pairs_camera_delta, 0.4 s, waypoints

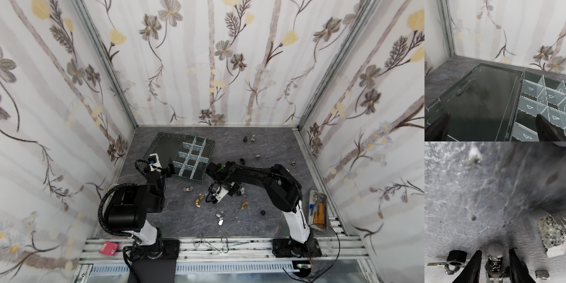R 98 251 947, 22 45 87, -67 -58 47, 29. L -264 103 912, -12 -66 75, 99 -17 0, 93. Camera 907, 2 -63 -77

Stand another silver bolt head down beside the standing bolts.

R: position x=+1 y=+1 z=+2 rotation rx=+0.0 ry=+0.1 rz=-0.2 grip=-1 | L: position x=+0 y=+0 z=+0
